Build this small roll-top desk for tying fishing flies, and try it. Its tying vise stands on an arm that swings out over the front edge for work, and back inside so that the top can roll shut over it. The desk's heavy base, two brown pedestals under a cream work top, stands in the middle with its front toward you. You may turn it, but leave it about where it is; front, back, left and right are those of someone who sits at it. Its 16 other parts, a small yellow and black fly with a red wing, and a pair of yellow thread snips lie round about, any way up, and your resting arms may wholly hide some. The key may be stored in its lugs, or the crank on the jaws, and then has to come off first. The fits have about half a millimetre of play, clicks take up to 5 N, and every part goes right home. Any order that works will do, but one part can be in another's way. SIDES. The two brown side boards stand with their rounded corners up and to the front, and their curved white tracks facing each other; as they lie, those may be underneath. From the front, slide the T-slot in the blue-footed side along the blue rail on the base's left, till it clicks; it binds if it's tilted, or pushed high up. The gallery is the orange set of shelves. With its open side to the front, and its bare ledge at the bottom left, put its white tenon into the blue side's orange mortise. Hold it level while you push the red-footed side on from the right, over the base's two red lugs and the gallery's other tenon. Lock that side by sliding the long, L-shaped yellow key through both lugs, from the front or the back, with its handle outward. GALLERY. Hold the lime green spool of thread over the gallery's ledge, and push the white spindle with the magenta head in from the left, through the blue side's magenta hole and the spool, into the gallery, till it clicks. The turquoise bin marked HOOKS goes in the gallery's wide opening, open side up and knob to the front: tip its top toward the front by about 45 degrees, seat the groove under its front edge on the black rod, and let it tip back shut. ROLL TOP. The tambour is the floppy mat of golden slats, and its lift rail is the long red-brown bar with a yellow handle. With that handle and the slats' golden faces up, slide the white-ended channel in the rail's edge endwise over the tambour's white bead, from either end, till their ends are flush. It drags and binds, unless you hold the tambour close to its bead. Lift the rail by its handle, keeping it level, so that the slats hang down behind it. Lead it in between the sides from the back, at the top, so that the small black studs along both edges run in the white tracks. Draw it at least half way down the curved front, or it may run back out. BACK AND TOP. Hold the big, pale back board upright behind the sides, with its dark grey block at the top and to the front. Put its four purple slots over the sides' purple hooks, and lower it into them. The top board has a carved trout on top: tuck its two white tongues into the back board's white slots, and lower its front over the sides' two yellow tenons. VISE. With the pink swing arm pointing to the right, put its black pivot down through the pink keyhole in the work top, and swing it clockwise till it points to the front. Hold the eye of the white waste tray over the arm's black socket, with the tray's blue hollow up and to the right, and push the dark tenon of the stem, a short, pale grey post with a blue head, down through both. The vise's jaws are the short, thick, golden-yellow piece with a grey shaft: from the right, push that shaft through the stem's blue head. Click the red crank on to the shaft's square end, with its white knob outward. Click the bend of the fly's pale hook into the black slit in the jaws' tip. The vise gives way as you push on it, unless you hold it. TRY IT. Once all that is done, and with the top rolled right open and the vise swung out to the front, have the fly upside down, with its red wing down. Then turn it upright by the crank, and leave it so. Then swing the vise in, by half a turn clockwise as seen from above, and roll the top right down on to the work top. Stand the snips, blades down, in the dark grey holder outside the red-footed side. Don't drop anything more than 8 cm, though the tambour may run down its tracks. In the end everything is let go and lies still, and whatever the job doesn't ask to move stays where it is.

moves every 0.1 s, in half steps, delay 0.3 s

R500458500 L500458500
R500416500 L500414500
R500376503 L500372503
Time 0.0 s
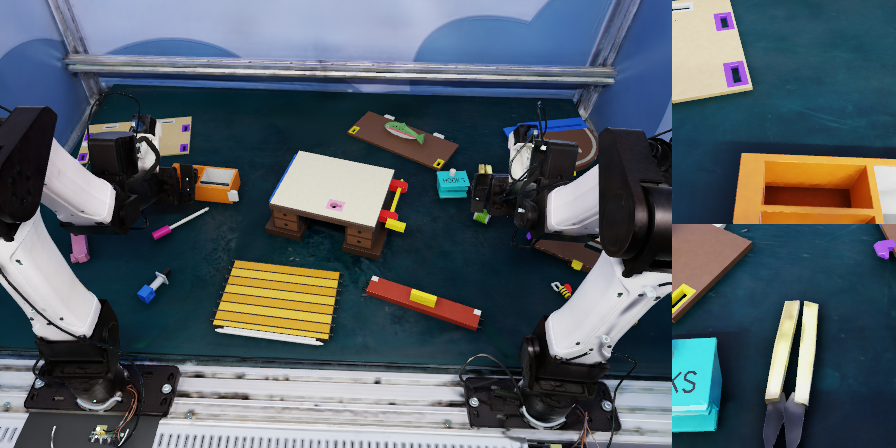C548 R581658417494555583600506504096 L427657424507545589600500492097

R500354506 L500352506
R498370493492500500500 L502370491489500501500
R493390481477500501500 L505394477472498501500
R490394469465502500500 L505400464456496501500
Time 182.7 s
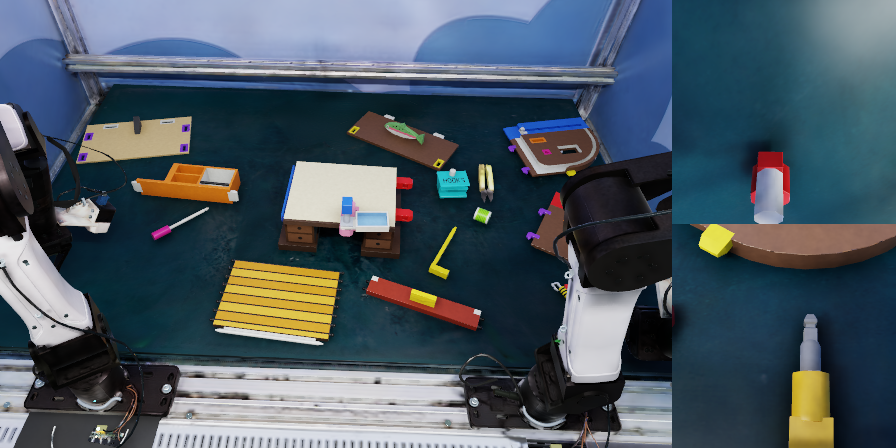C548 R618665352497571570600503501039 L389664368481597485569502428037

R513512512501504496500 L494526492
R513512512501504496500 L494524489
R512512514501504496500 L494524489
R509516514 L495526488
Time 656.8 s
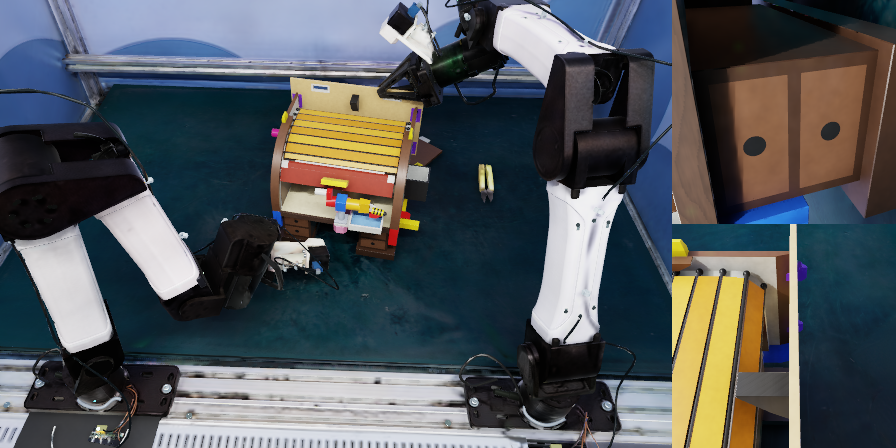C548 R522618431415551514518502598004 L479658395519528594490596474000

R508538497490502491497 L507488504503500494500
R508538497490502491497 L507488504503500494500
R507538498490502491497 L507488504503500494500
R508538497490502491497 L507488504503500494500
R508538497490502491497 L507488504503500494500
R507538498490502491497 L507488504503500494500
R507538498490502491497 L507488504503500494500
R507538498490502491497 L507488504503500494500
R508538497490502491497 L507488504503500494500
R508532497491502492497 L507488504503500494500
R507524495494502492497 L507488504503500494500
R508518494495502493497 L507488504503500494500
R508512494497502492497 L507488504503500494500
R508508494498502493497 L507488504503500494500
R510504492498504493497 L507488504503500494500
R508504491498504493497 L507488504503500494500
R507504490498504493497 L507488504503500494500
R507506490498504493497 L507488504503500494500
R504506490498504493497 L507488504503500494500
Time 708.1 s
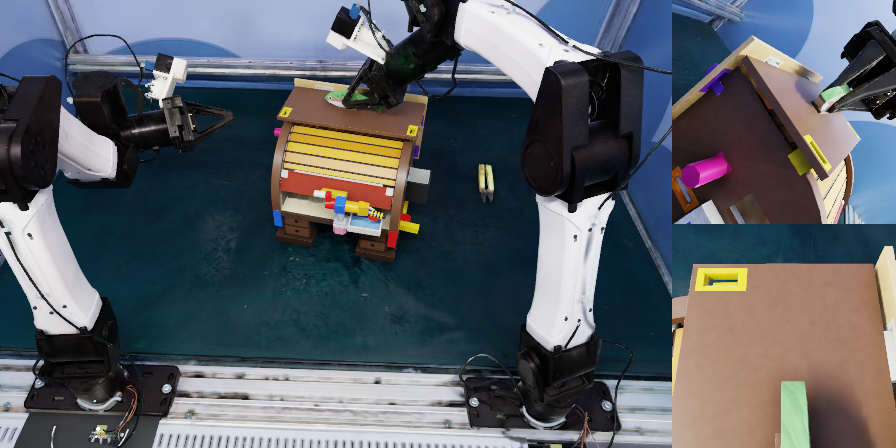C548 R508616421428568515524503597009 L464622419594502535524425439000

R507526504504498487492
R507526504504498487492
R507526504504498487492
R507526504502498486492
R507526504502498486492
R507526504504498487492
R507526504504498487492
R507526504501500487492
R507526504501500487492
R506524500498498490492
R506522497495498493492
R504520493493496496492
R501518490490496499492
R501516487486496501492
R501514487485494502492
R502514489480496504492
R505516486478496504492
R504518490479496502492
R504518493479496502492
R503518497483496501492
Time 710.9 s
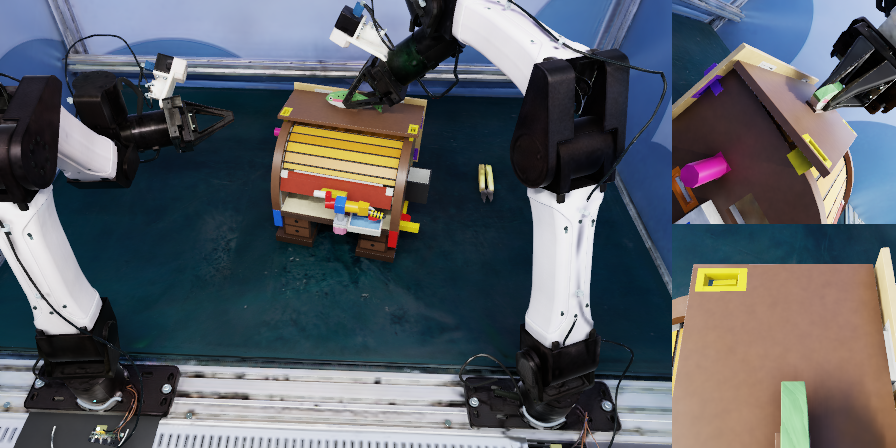C548 R508617423426566508521512597009 L464622419594502535524425439000

R506508505496502496492
R506508505496502496492
R506508505
R504508504
R504508504
R504508504
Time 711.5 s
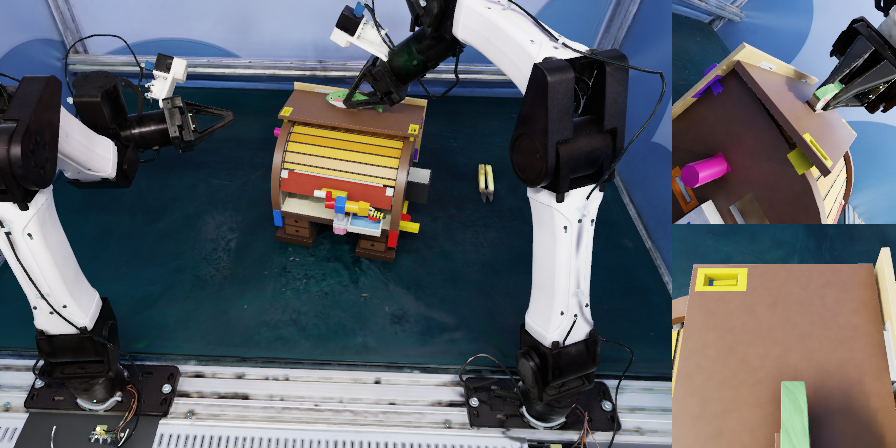C548 R509617423425566507521513597009 L464622419594502535524425439000

R504508504
R504508504
R504508504
R503508506
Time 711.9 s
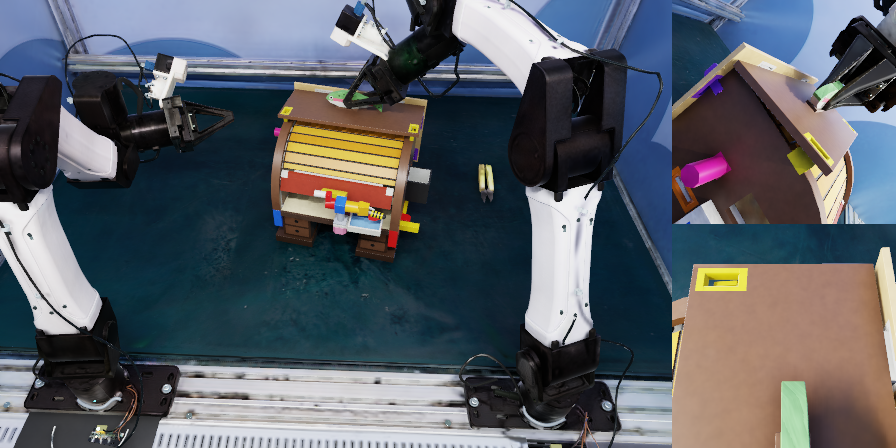C548 R509617423425566506520514597009 L464622419594502535524425439000

R504508504
R504506504
R503508503
R503506508503502497492
R504506514506502497492
R504506514508502497492
R506506514511504497492
R505508510512502495492
R503510506514502494492
R503510506512502495492
R503510503511502494492
R503510500508502494492
R504510498505502494492
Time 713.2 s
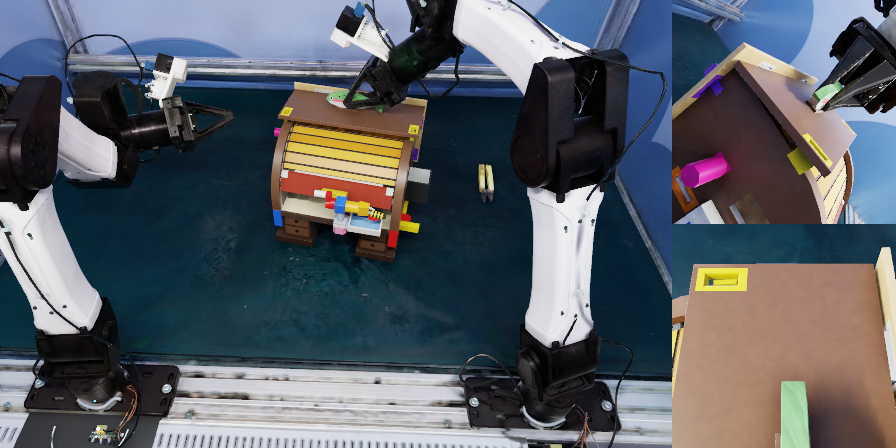C548 R509617423425566508520512597009 L464622419594502535524425439000

R504510498505502494492
R504510498504502496492
R504510498504502496492
R504510498503502494492
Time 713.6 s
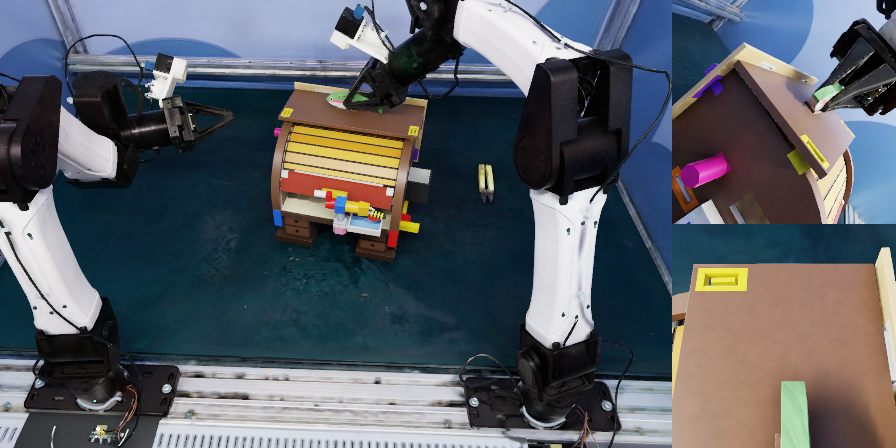C548 R509618422426566509521510597009 L464622419594502535524425439000

R504510498
R503510500
R503510500
R504510498
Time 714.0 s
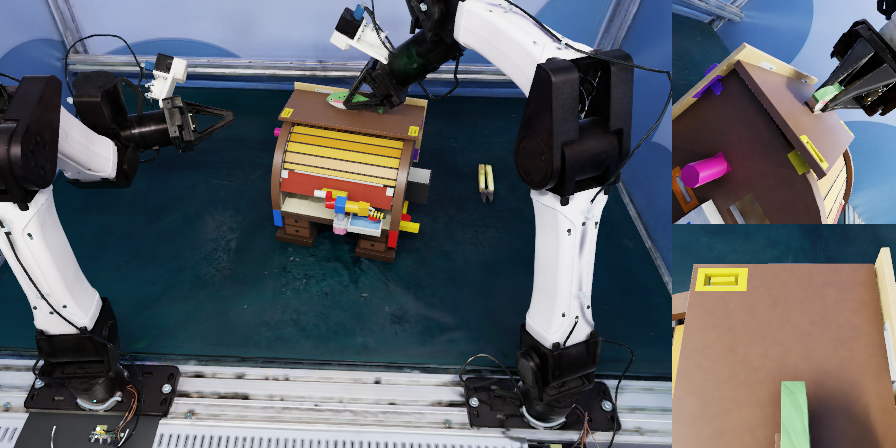C548 R509618422426566510521509597009 L464622419594502535524425439000

R504510498
R504510498
R504510498
R504510498
R504510498
R501508501505502494492
R500508506510502495492
R502508507511502494492
R500508508514502494492
R502510504514502494492
R503512503514502494492
R503514500512502492492
R503514497510500492492
R503514497505500494492
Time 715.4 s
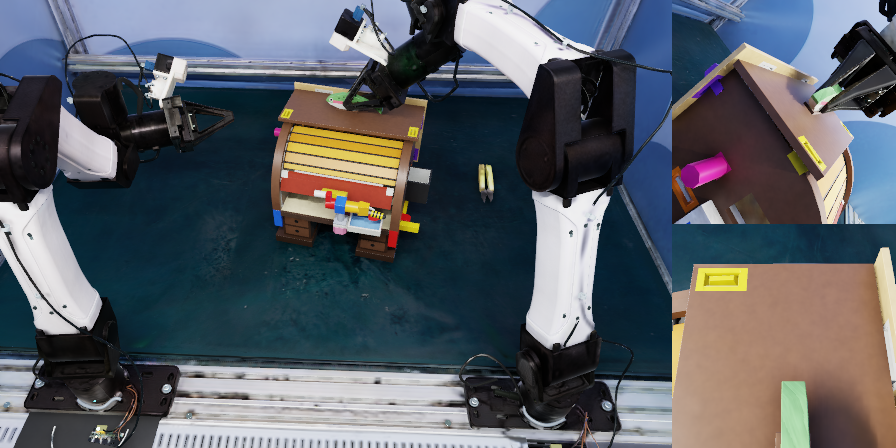C548 R509618422426566512521506598009 L464622419594502535524425439000

R503514494505500494492
R503514494504500496492
R503514494503500494492
R503514494
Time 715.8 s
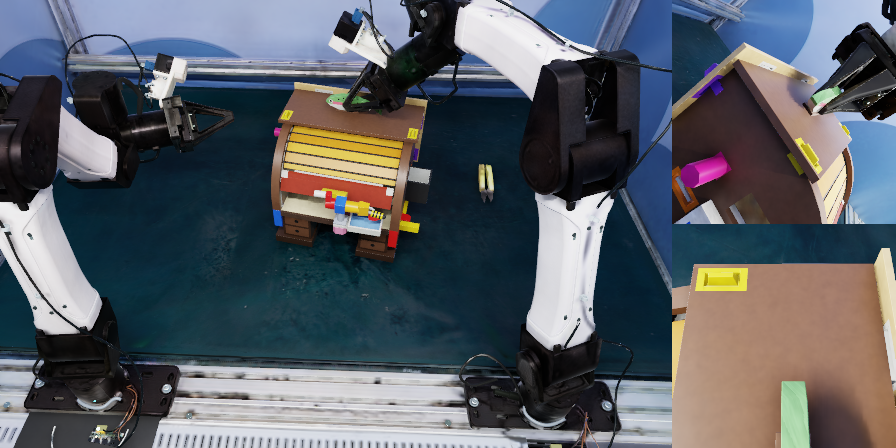C548 R508618422427567514521503598009 L464622419594502535524425439000

R503514494
R503514494
R503514494
R503514494
R503514494
R504514496
R503514494
R503512494
R503514494
R503514494
R503506497500500497520
R501500501500500500520
R499498499499500501516
R494494489
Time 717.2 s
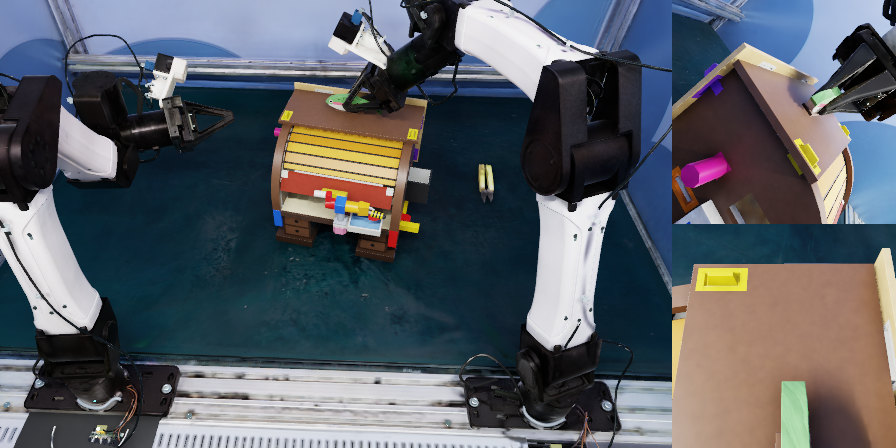C548 R509619422427567515521502598011 L464622419594502535524425439000

R494494489
R494494489
R494494489
R494494489
R494494489
R495494490
R495494490
R495494490
R495496490
R497496492
R498496493
R498496493
R498494496
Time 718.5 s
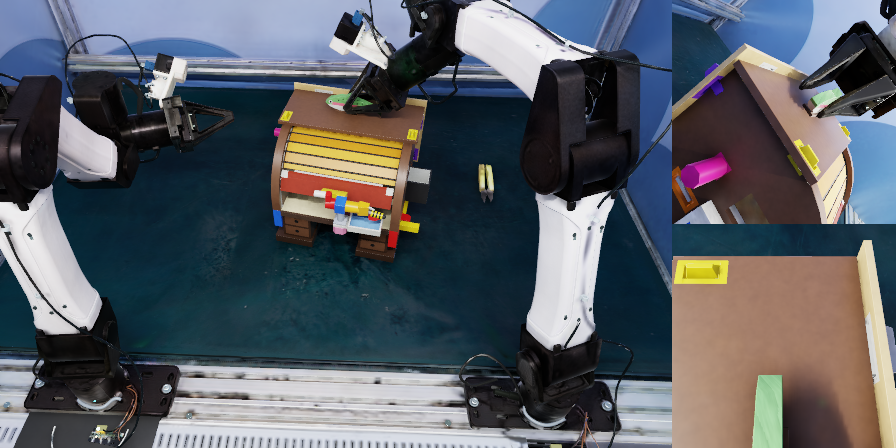C548 R509619424428567516522500597027 L464622419594502535524425439000

R498494496
R500494497
R498494496
R496490504506500503500
R496490504506500503500
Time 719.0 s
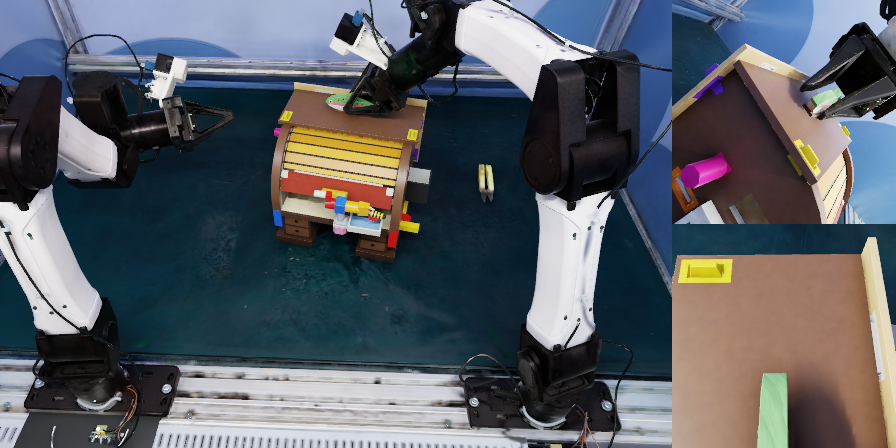C548 R509620423428568515522502597027 L464622419594502535524425439000

R503476503510500504500 L502510477506492508500
R511462499512502505500 L504520457509484517500
R517448496516504506500 L503528438514474523500
R519432493519504506500 L501530436517470529500
R525420490520504507500 L501540442517468532500
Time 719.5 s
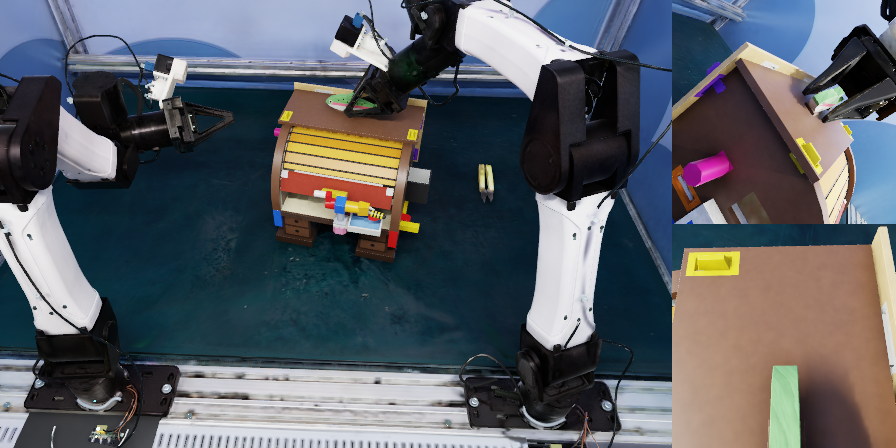C548 R510620422428568514522504597027 L463623418593503536526425439000

R529414489520504507500 L499550445514466532500
R535416473512500505500 L500554449513464533500
R540420458504496501500 L500552452513464533500
R541428446508494500500 L509544463513462533500
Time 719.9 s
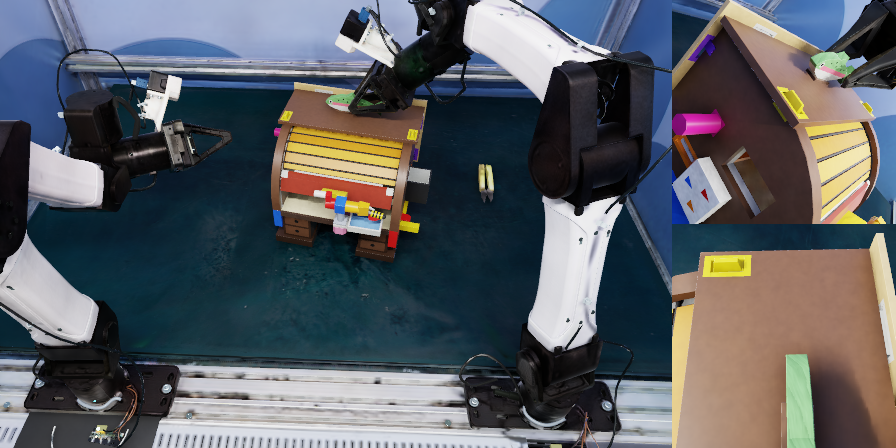C548 R512616420428567516524502597027 L464625407587509549543436436000

R541434434516492501500 L513544471512460532500
R537452420534492501500 L514546475512458532500
R534472415547490502500 L506550481510454533500
R520478448545492503500 L491540495507460525500
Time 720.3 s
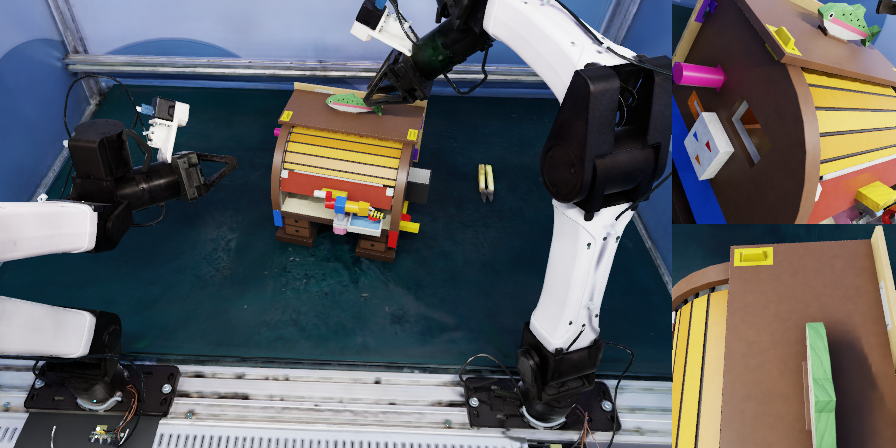C548 R518610415429568515524504597027 L467629397578516561560449438000

R518474468557494503500 L487538496507458525500
R518478474565496502500 L488538495510456528500
R527492455569496501500 L503540479513456531500
R529478450577496502500 L500538479514452532500
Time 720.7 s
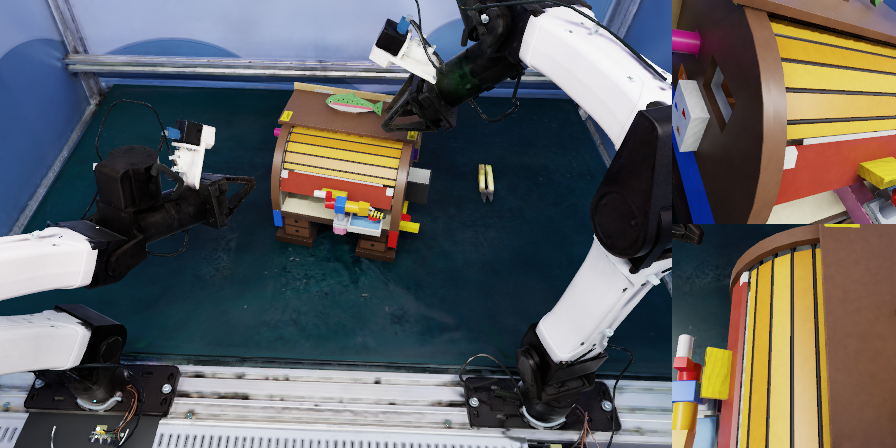C548 R523609399428567518520496598027 L473633392567522571573462443000

R529470456581496503500 L494534492514450529500
R528474458579498502500 L493528505517450526500
R519472482562500500500 L482508514515458516500
R515480489557500500500 L494490519517464508500
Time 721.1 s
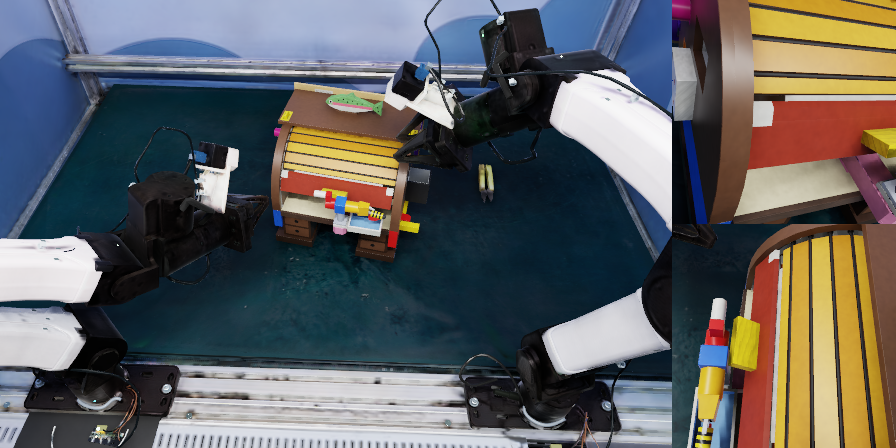C548 R527614387426561530518475595027 L479639386555527579583476450000

R511492491555500499500 L511476518519468503500
R511502494542502498500 L515478513516476501500
R509494490544502499500 L517482508513478501500
R505482494547502502500 L512482508513478501500
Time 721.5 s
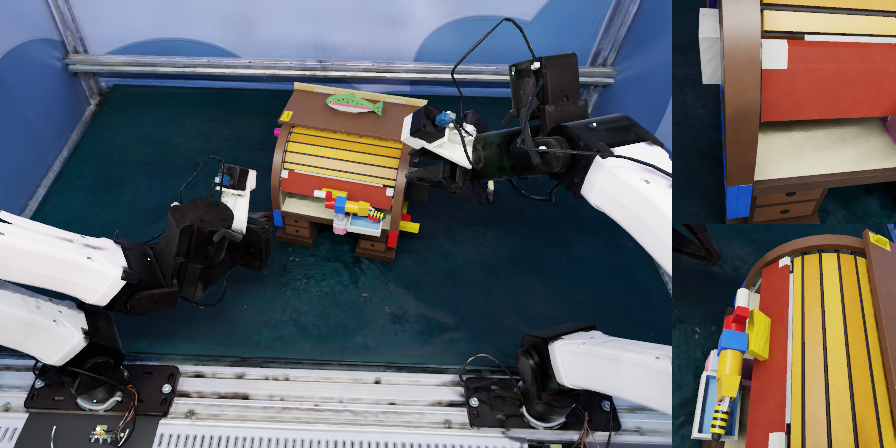C548 R530615378425552541516454587027 L480645385539530587592491462000

R507496490545502501500 L517488505511480502500
R506486500537504501500 L510490504508484500500
R504476504537504501500 L503492506508484500500
R503476508534504501500 L504492504507486498500
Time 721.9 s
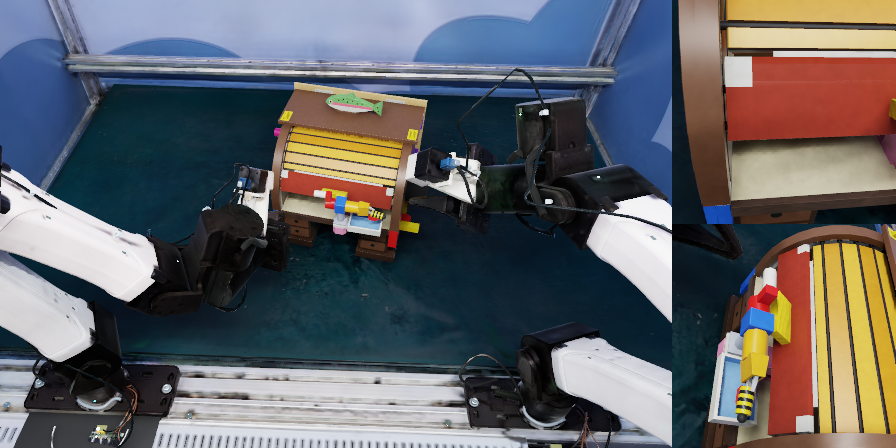C548 R532621373425547546515444582027 L484644385531527591595497468000

R504484501531504501500 L509494502506488500500
R506482503530504500500 L507494501506488500500
R504478504530504500500 L506494503504488498500
R504478504528504501500 L504498501504490498500
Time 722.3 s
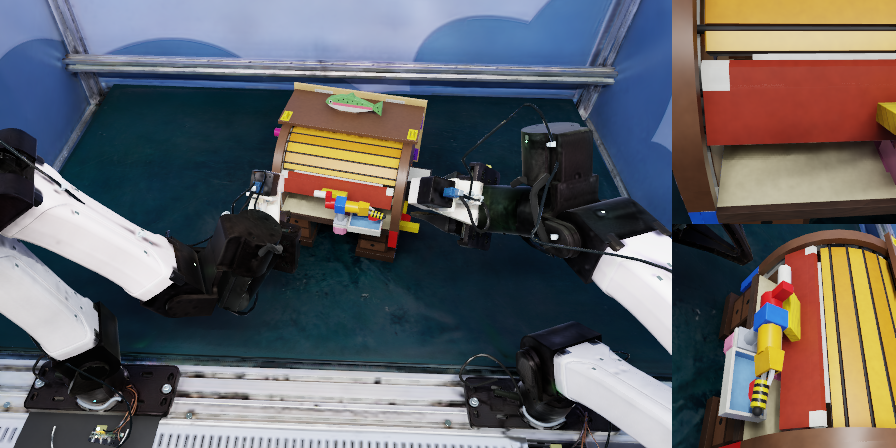C548 R532623370425543550515437577027 L486644386526525593596501473000

R504480504528504501500 L506498500504490498500
R505478507528504501500 L503500500504490498500
R503472511526504502500 L500496500504492498500
R502468513524504503500 L497494500503492497500
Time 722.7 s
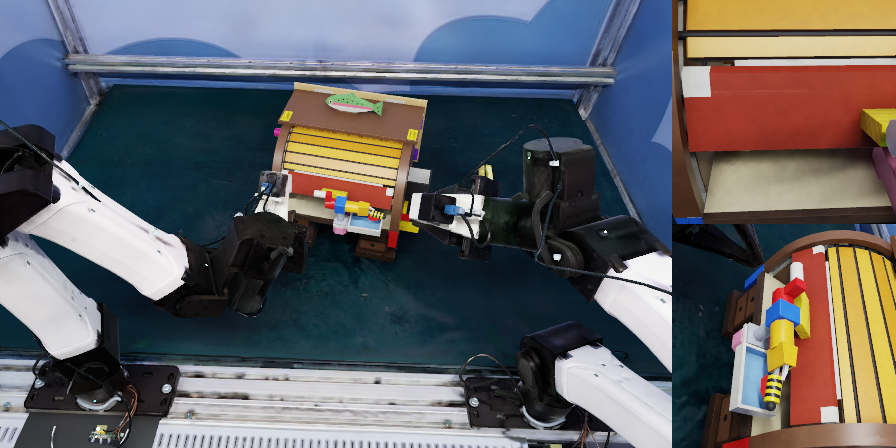C548 R533625368425541551514434574027 L488644386524524594597502475000

R501466514523504502500 L497494500503494497500
R502466513523504502500 L497496500503494497500
R504468514521504503500 L497498500
R502470513519504503500
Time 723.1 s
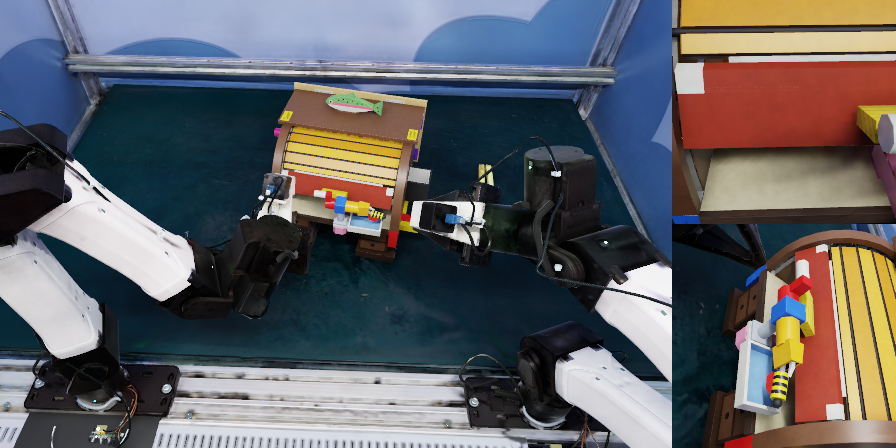C548 R533626367425540552514432572027 L489644386522523595597504477000

R502480510513502501500
R502488507507502501500
R502494504
hold
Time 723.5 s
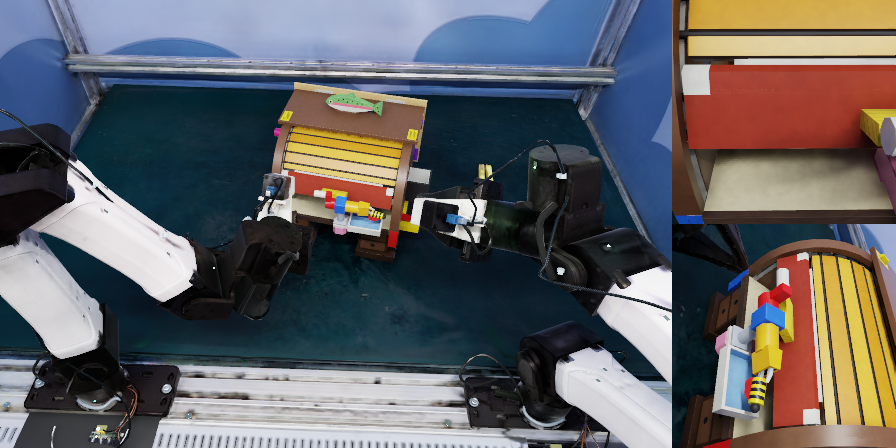C548 R533623368425536555515427567027 L488644386520522595598503479000

hold
hold
hold
L506498503500504497500
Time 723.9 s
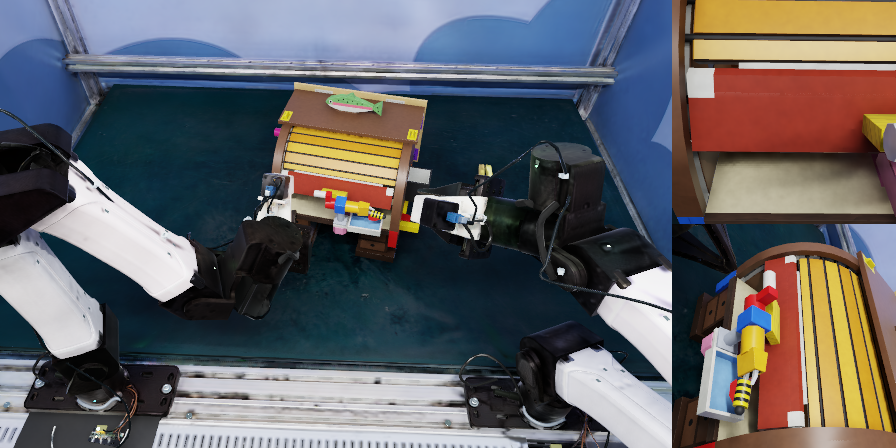C548 R533622369425534557515426565027 L488644386519522596598503480000

L510494507500506497500
L513494512500508497500
L518498516501510499500
L517502526500508500500
L514504532500506503500
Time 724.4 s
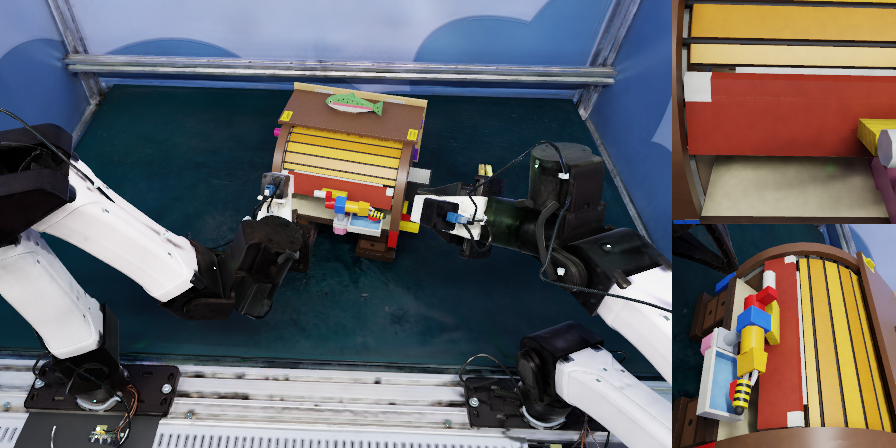C548 R533622369425534557515426565027 L489643386521521596598501479000

L509510535499504504500
L503518535498502509500
L497524530495502512500
L495522523494500513500
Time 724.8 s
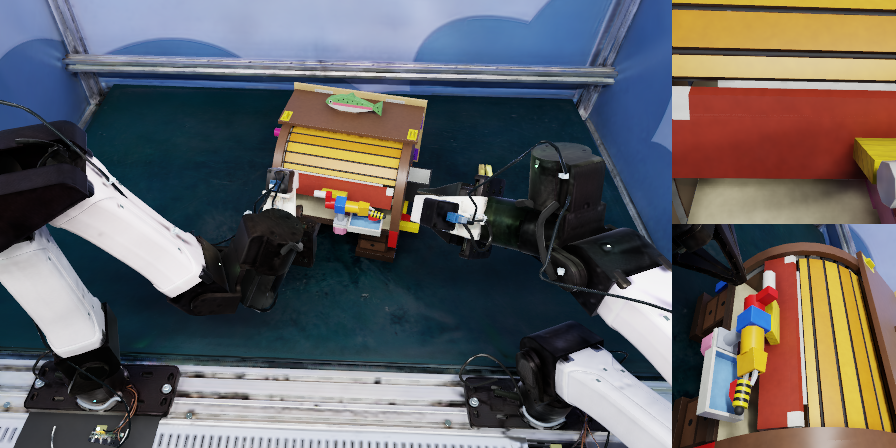C548 R533622369425534557516426565027 L490644389522521595597500478000

L498510514493502510500
L499504507492504509500
L496502504492504509500
L494496503492504506500
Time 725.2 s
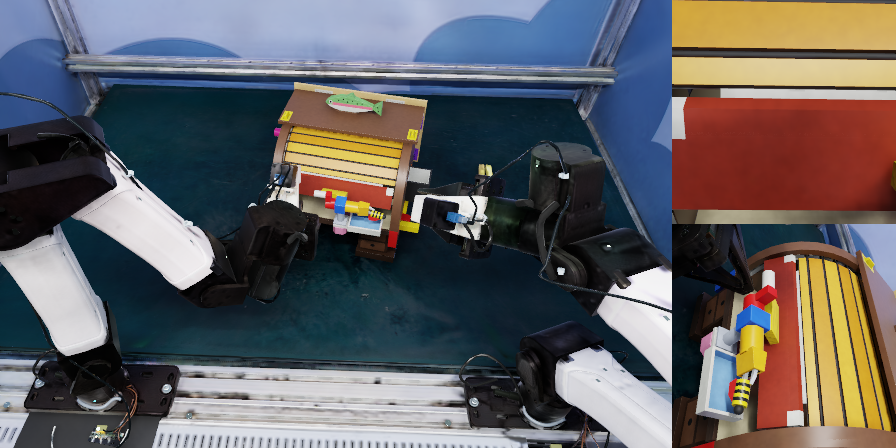C548 R533622369425534557516426565027 L490646394519523595598502480000

L496488504493502505500
L497484506493502502500
L496484504493502502500
L493486505493502502500
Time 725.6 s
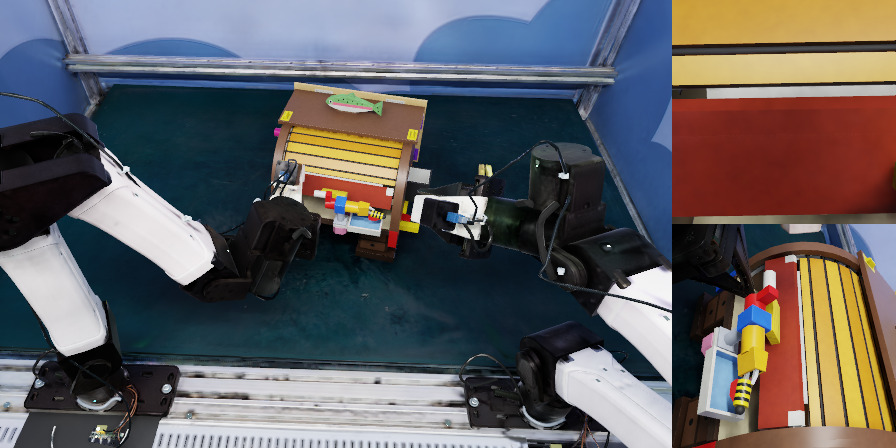C548 R533622369425534557515426565027 L490647394519527594598506479000

L493486505492502503500
L496486504492502503500
L496486504493502502500
L497482506493502499500
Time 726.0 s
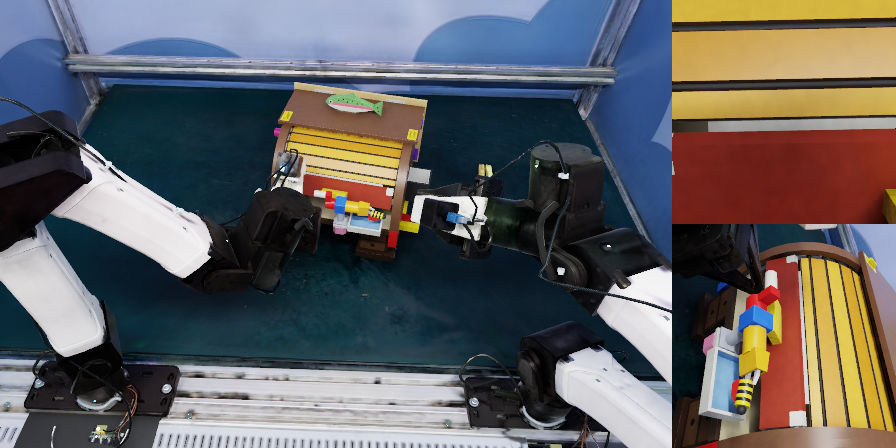C548 R533622369425534556515426565027 L491644394519529594597506478000

L496478507493502499500
L498474509494500497500
L498470509494500497500
L498470509493500496500
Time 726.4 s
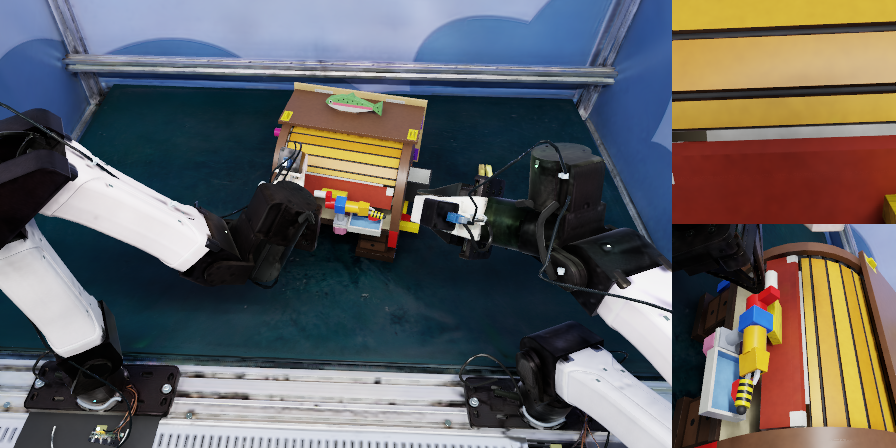C548 R533622369425534556515426565027 L491644395519533592597508477000

L498470511493502496500
L498470511494502495500
L498470511496502496500
L498470511494500497500
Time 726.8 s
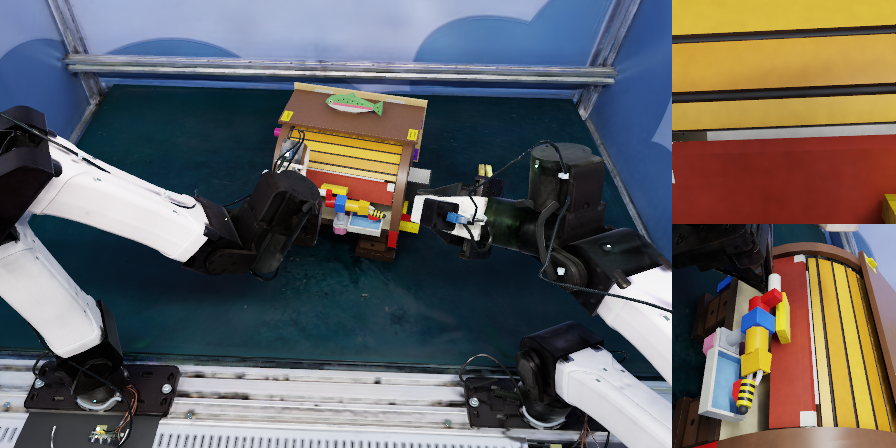C548 R533622369425534556515426565027 L491642395518536592597508477000

L499470513493500496500
L498468514493500496500
L496472513493500496500
L495472512493502496500
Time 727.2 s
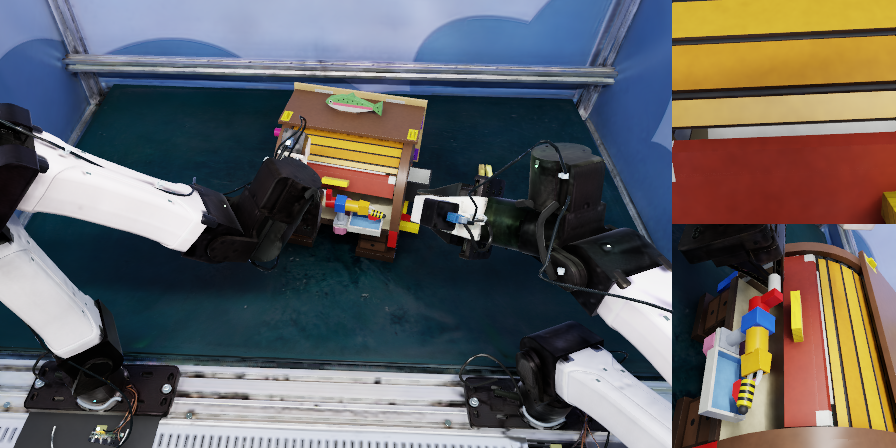C548 R533622369425534556515426565027 L491639396518539590597508477000

L496472513491502498500
L498472514491502498500
L498472514491500498500
L499474513491500498500
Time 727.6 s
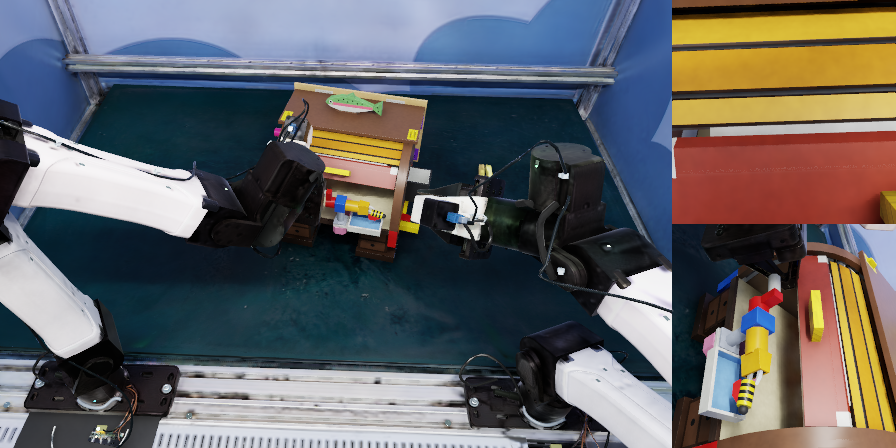C548 R533622369425534556515426565027 L492637398518542589597507477000

L502478513490500499500
L505480515492500500500
L507482517492500500500
L507490517490500502500
